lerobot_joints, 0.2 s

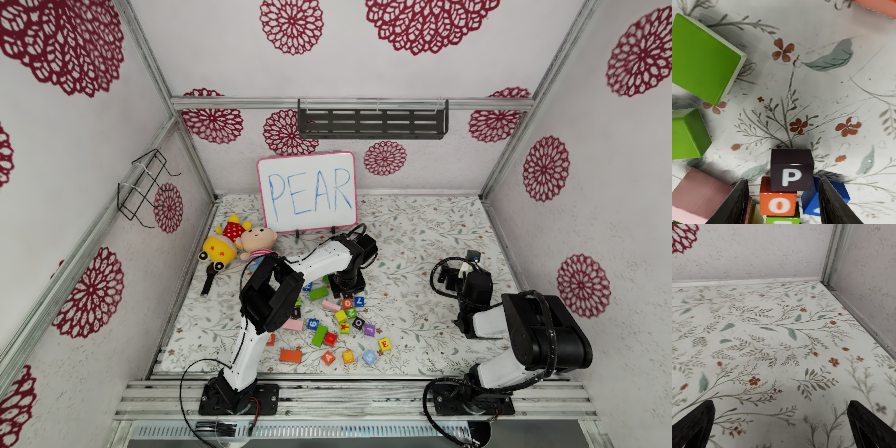R joints -3 91 13 57 10 2, 360 -350 80, 92 -21 -32, -21 -98 4, 93. L joints -45 123 93 -60 1 -61, 290 19 31, 0 -1 -100, 28 -96 1, 47. Camera -125 51 884, 64 0 -77, 0 -100 0
{"right_j1.pos": -3.4, "right_j2.pos": 91.4, "right_j3.pos": 13.3, "right_j4.pos": 56.6, "right_j5.pos": 10.0, "right_j6.pos": 1.7, "right_grip.pos": 100, "left_j1.pos": -44.7, "left_j2.pos": 123.0, "left_j3.pos": 92.9, "left_j4.pos": -59.9, "left_j5.pos": 1.0, "left_j6.pos": -61.1, "left_grip.pos": 50}

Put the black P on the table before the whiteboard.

{"right_j1.pos": -3.4, "right_j2.pos": 91.4, "right_j3.pos": 13.3, "right_j4.pos": 56.6, "right_j5.pos": 10.0, "right_j6.pos": 1.7, "right_grip.pos": 100, "left_j1.pos": -44.7, "left_j2.pos": 125.5, "left_j3.pos": 93.9, "left_j4.pos": -59.2, "left_j5.pos": 0.9, "left_j6.pos": -61.1, "left_grip.pos": 51}
